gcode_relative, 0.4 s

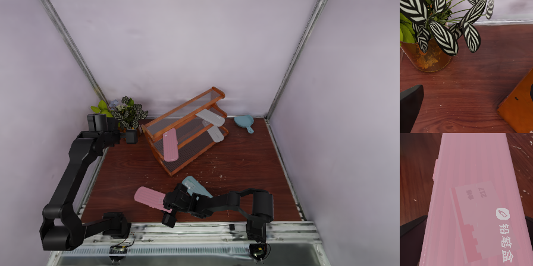R 112 109 52, 23 76 -61, 96 -29 0, 70. L 355 306 298, 76 0 -65, -1 -100 -1, 86. Camera -118 -68 878, 63 2 -77, 1 -100 -1

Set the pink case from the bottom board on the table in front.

T1 G91 G1 X-11.9 Y9.8 Z-6.8 A-1.0 B0.3 C1.6 S29.5
